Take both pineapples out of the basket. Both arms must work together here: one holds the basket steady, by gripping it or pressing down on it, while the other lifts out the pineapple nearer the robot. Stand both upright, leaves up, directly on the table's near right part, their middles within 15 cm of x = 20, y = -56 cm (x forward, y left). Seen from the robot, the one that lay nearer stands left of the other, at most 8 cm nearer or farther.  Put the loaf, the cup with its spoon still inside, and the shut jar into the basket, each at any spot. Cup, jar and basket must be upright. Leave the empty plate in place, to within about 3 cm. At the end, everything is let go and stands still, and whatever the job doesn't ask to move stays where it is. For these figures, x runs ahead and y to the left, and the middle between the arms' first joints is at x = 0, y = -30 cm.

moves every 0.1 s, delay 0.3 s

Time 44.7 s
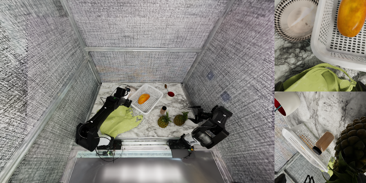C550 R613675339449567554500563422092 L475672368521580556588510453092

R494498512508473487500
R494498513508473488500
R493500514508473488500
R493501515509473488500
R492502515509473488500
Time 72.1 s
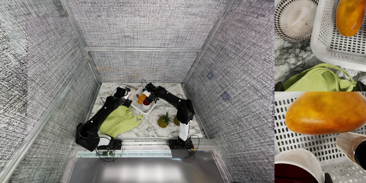C550 R530691379486595527577494564007 L475672368521580556588510453092

R483501514507499507493
R485500513507499506493
R486500511506499506493
R486498511506499506493
R486498511506500506493
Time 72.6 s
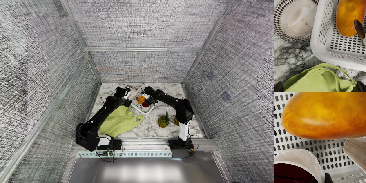C550 R528699379484595528576493565007 L475672368521580556588510453092

R487500510505499505493
R488502508504499505493
R489502507504500504493
R490501506503500504493
R491501504502500503493
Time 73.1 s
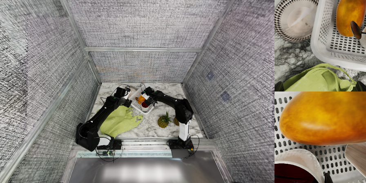C550 R527701380483594530576493565007 L475672368521580556588510453092

R492501504502500503493
R492501504502500502493
R492501503502500502493
R493501503
R494501503
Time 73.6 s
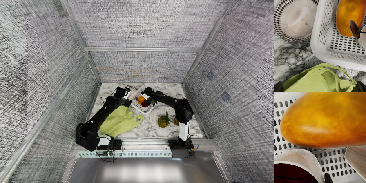C550 R527701381481593531576493565007 L475672368521580556588510453092

R496501502
R498501501
hold
hold
R499501501500500500527
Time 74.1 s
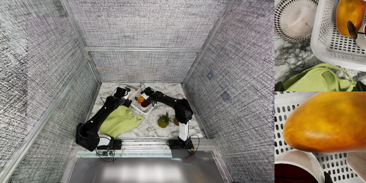C550 R525701381480592533576494565007 L475672368521580556588510453092

R499501501500500500527
R500500500500500500520
R503496500
R504494500
R503494500
R503483500
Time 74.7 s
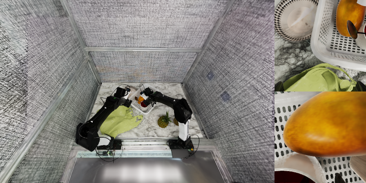C550 R524703381480592532576494565033 L475672368521580556588510453092

R503472500
R503455500
R502440501
R503436498501500501540
R505437495500499500540
R508458491499499499540
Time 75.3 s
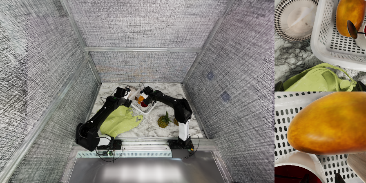C550 R523697382480593532576494565033 L475672368521580556588510453092

R509477490498499498521
R509492489497499497511
R507495492497499498500
R505493496
R503492498
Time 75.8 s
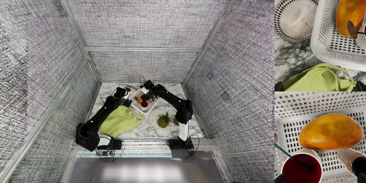C550 R522681383478591534576494565092 L475672368521580556588510453092

R502491499
R501493500
R501495500
R501495500
R500495501
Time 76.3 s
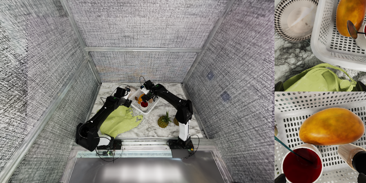C550 R523681381480593531575494565092 L475672368521580556588510453092

R500496501
R499497501
hold
hold
hold
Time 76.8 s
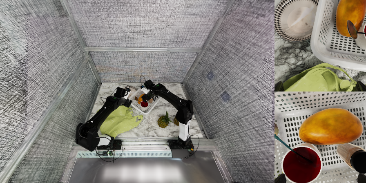C550 R524679381479593532575494566092 L475672368521580556588510453092

hold
hold
hold
hold
hold
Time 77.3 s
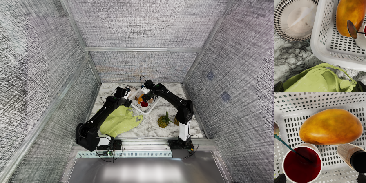C550 R524679381479592532575494566092 L475672368521580556588510453092

hold
hold
hold
hold
hold
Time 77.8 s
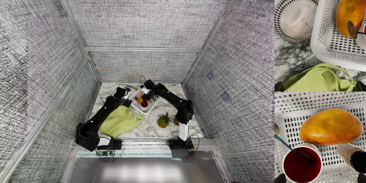C550 R524679381479592532575494566092 L475672368521580556588510453092

hold
hold
hold
hold
hold
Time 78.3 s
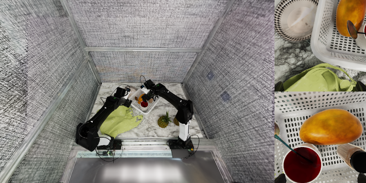C550 R524679381479592532575494566092 L475672368521580556588510453092

done
